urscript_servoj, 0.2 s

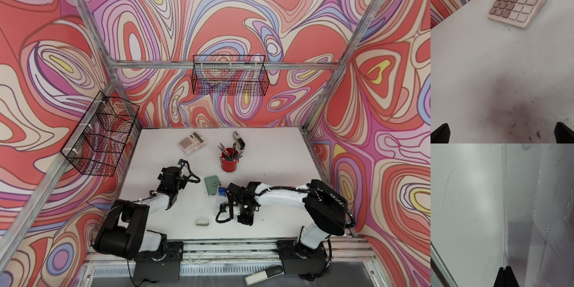R joints 58 97 54 -49 -7 -19, 120 -66 24, -14 4 -99, 96 -23 -14, 2. L joints -14 79 22 20 -19 20, 343 275 73, 81 14 -57, -16 -88 -45, 90. Camera -124 74 888, 63 -1 -77, -2 -100 1
servoj([1.0134, 1.6970, 0.9492, -0.8600, -0.1260, -0.3350]) # right
rq_move(250) # right
servoj([-0.2414, 1.3725, 0.3862, 0.3557, -0.3334, 0.3412]) # left
rq_move(0) # left

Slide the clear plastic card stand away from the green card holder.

servoj([0.9093, 1.6344, 0.8825, -0.8718, -0.0918, -0.4538]) # right
rq_move(255) # right
servoj([-0.3285, 1.3365, 0.4549, 0.1349, -0.4150, 0.4919]) # left
